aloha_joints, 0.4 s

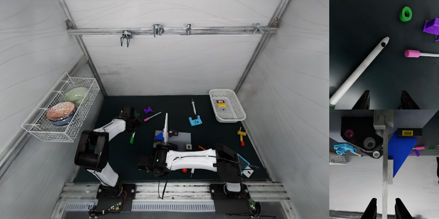R joints 82 112 86 -60 61 -95, 204 46 163, 87 -10 -48, 11 99 -1, 22. L joints -9 95 56 -23 4 -54, 384 237 71, 47 -14 -87, 59 -68 43, 43. Camera -134 37 862, 65 1 -76, 0 -100 -1
[-0.154, 1.654, 0.981, -0.397, 0.078, -0.939, 0.45, 1.425, 1.951, 1.507, -1.054, 1.064, -1.666, 0.24]

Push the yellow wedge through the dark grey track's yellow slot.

[-0.097, 1.675, 0.722, 0.220, -0.216, -0.448, 0.46, 1.425, 1.951, 1.507, -1.054, 1.064, -1.666, 0.24]
